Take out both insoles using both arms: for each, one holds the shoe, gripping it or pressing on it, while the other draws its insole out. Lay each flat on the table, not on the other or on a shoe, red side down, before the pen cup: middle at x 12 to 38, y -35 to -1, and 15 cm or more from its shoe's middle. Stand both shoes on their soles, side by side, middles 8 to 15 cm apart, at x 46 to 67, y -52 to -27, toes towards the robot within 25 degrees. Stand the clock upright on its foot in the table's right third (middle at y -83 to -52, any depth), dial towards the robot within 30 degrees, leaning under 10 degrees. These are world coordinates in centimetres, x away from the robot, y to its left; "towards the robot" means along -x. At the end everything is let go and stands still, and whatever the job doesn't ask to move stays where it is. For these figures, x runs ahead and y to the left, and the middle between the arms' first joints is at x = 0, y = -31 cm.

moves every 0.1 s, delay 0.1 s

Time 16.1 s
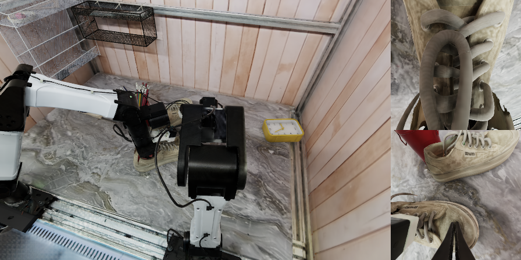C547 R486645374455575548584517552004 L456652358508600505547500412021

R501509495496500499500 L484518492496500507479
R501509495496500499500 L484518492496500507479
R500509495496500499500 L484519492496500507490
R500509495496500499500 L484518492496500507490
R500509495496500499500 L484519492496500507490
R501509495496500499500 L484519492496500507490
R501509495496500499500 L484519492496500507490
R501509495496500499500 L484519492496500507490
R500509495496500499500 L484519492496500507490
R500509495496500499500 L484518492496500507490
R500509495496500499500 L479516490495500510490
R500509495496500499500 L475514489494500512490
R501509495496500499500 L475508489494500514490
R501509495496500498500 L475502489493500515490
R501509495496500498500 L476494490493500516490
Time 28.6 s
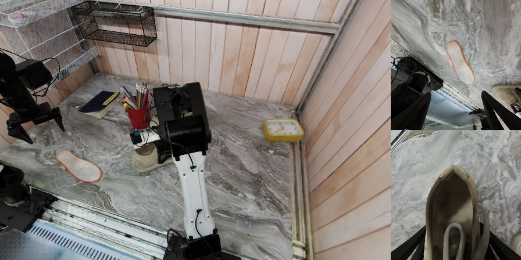C547 R461651360462590477458506591080 L375622357504600491582501557092

R539468542507549501490
R549472543507555501490
R551476543506558501490
R551479543507559500490
R553479545507560499490
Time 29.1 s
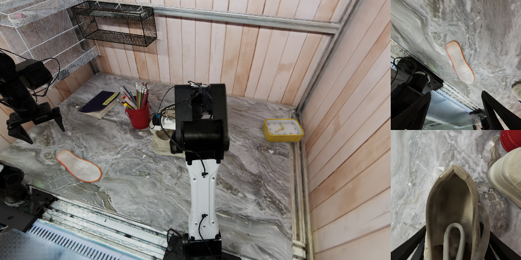C547 R479648370458591501519507598080 L375622357504600491582501557092

R551477548508560499490
R550475553509559499490
R545475556510559498490
R542474559510558497490
R540474562511558497490
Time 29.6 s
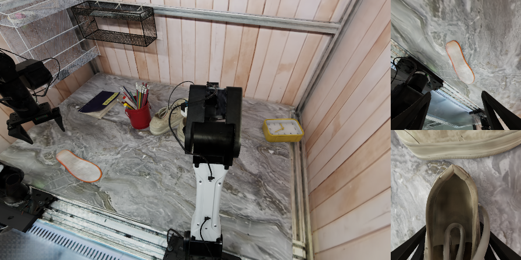C547 R497648380472593523579508561080 L375622357505600491582501557092

R541474568512558496490
R540477569512556496490
R539479566511554496490
R533477567513546496490
R527474566515539496490
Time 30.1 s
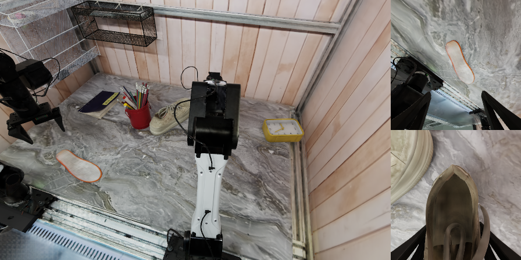C547 R510648398497594534600503502080 L375622357505599491582501557092

R519476557516528496490
R513479548515520497490
R510485533513513497490
R508488526512508496490
R507488522511505496490
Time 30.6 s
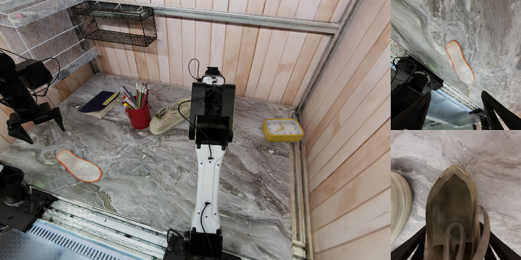C547 R514650410507593537597502475080 L375622357505599491582501557092

R507489522512504496490
R506492521511504496490
R506494520510503496490
R506496519510503496490
R506498517509503496490
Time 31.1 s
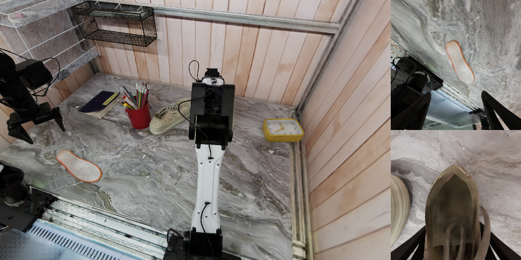C547 R514651411508592538596503473080 L375622357505600491582501557092

R506498517508503496490
R506497516508503496490
R507496516508503497490
R506497516508503497490
R506496516508502497490
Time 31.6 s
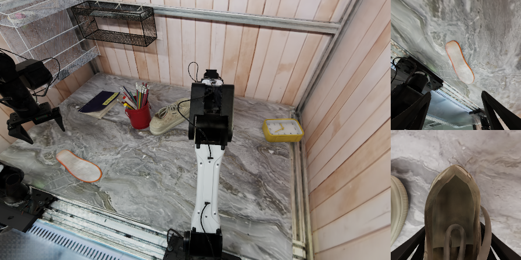C547 R514652411509592539596502473080 L375622357505600491582501557092

R505496516508502497490
R506496516508502497490
R506496516508502497490
R506495516508502497490
R505495516508502498490
R505496515507502498514
R504496514507502498514
R504495512506502498513
R503494504502502498500
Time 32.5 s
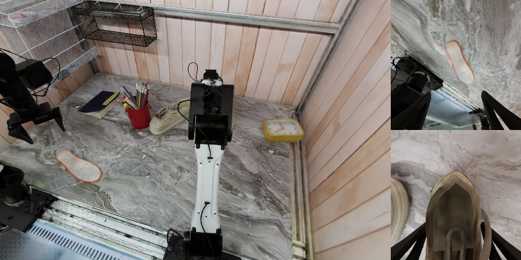C547 R514652412510591541596502473092 L375622357505600491582501557092

R503487497500502498500
R502480492498501498500
R502466488498504499500
R501451486499506500500
R494436488502511503500
